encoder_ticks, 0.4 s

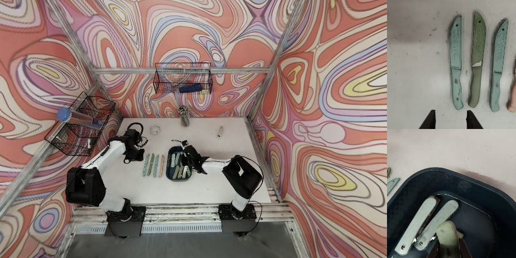R joints 45 98 47 11 4 18, 321 -1 83, 60 48 -64, 49 -85 -18, 18. L joints -6 88 64 -59 -1 -5, 287 274 109, 13 0 -99, -1 -100 0, 30. Camera -120 -68 896, 64 0 -77, -1 -100 -1
2565,3168,2580,2177,2099,2247,18,1985,3044,2774,1379,2042,1991,30

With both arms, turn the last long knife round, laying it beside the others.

2468,3151,2556,2303,1799,2239,0,1985,3044,2774,1379,2042,1991,30
